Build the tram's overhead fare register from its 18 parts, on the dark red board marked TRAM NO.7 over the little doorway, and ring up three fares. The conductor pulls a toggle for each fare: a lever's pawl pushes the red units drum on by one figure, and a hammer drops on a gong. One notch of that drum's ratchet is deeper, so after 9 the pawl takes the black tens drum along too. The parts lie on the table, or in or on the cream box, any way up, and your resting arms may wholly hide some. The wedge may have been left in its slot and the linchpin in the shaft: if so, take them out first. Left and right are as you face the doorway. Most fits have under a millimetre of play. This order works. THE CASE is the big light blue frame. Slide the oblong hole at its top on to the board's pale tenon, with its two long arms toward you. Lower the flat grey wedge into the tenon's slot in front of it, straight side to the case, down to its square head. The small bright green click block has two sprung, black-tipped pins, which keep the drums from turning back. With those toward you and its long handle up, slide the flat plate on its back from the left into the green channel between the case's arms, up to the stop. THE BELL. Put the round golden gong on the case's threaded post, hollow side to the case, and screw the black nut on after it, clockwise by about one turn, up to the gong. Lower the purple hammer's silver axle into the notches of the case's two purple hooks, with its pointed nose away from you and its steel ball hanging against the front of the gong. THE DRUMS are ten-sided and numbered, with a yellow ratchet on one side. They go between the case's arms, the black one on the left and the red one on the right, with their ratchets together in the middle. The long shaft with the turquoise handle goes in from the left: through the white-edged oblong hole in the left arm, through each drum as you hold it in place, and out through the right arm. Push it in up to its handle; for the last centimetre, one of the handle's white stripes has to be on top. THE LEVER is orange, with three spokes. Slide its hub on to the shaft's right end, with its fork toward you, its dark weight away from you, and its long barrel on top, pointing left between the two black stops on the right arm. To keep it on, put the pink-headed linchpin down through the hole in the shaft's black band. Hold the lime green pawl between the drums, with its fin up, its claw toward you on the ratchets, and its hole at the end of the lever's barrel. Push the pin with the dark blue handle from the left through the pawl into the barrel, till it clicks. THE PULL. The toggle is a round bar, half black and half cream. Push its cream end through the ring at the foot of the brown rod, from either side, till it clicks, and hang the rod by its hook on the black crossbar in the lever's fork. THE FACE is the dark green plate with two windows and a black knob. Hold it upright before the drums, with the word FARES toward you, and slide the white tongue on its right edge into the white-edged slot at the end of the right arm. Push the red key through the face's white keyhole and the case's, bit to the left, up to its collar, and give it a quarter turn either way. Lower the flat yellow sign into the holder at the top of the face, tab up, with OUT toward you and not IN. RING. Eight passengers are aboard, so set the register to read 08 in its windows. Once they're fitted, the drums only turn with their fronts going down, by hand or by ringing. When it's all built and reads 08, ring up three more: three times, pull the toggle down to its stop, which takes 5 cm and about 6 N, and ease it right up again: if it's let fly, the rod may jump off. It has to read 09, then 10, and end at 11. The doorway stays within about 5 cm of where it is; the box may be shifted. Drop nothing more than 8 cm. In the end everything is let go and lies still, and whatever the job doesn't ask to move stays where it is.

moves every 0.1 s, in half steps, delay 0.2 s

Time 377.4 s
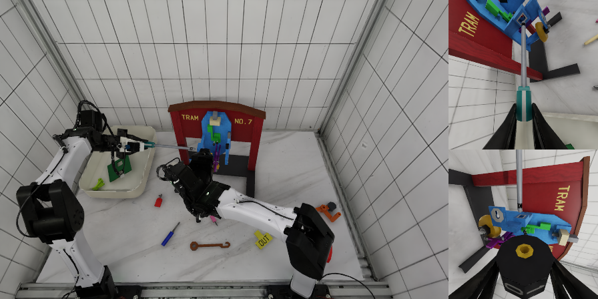C550 R484657374510530595503405530069 L426665396575551542493570429021

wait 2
L502500499
L506500500502498499490
L508500500
L509500498
L510498494
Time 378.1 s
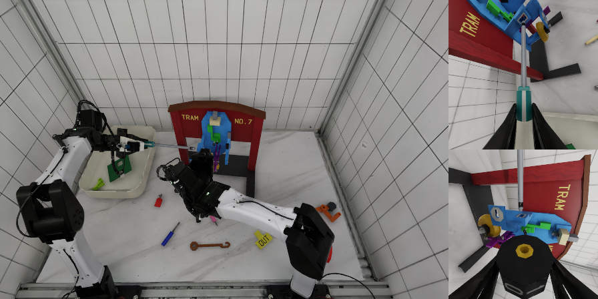C550 R484657374511530595503404529069 L426664396575550542493570429021

L508496494
L504496493
L502498492
L502498492
L503498490
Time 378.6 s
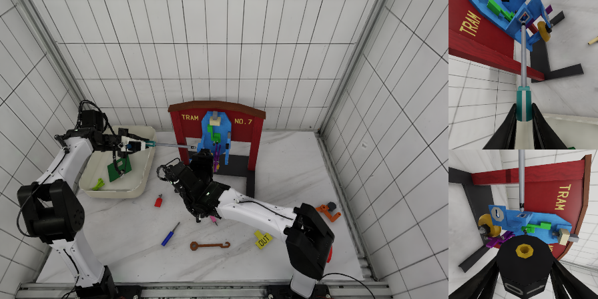C550 R484657374511530595503405530069 L427665397576550543494571429021

L502496492
L502492494
L501488496
L501492498
hold
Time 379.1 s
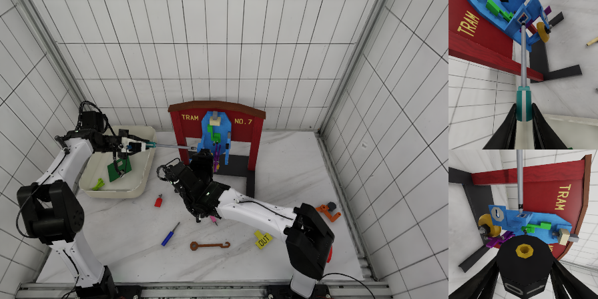C550 R484657374511530595503405530069 L427665396576550543494570429021

L500504500
L499506502
L499506502
L498504501
L498504501
L498504501
L498504501
L498504501
L498504501
L500504500
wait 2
L502502499
hold
L504500499
L504498499
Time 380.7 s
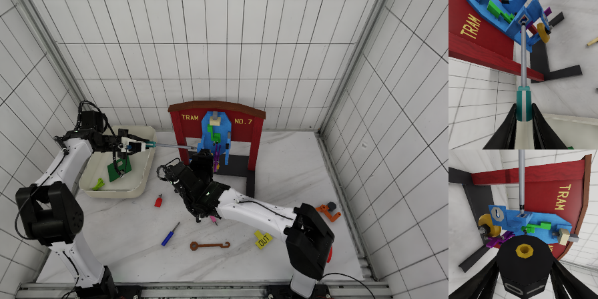C550 R484657374511530595503405530069 L428664396575550543494571429021

L504496499
L504496499
L504496499
L504496499
L502496499
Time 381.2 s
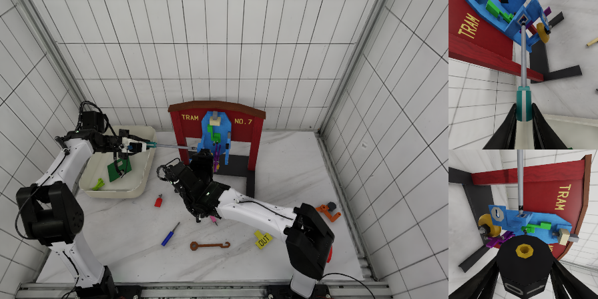C550 R484657374511530595503405530069 L428665396575550543494570429021

L502494499
L502494499
L503494497
L505496497
L507494498
L511496499
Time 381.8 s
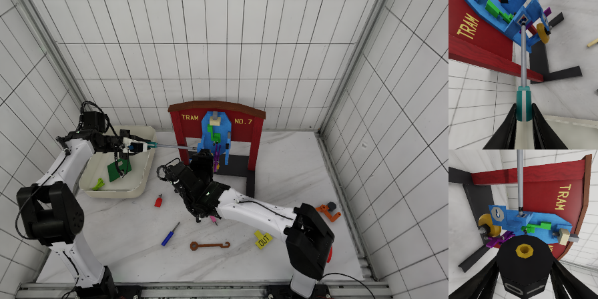C550 R484657374511530595503405530069 L429665396575550543494570429021

L513496499
L513498499
L513498499
L513498499
L508498500
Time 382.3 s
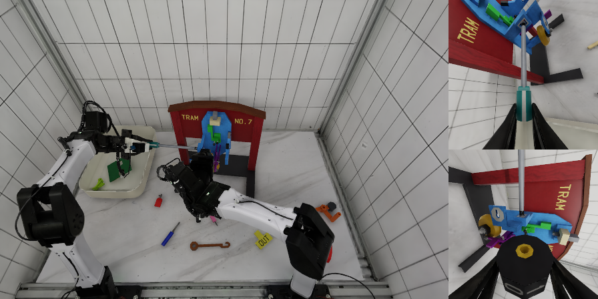C550 R484658374511530595503405530069 L431665395576550543494570429021

L504498499
hold
hold
hold
R501504513
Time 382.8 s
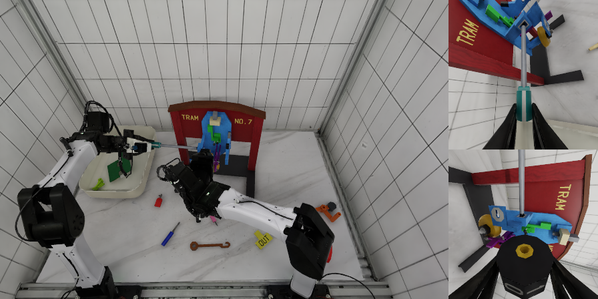C550 R484658374511530595503405530069 L432665395575550543494570429021

R502512523
R502516536
R501522542
R494524544
R490530543
R489530540
R489526540
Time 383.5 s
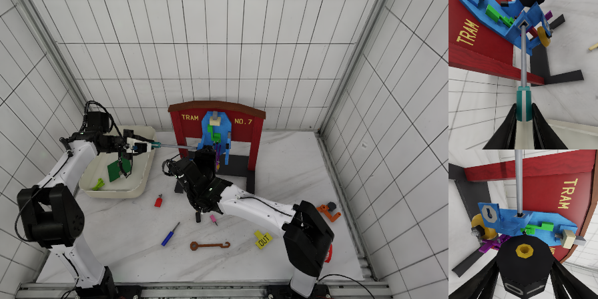C550 R486659379512530595503405530069 L432664395575550543494571429021

R489522540
R489520539
R488514534
R488508530
R486504527
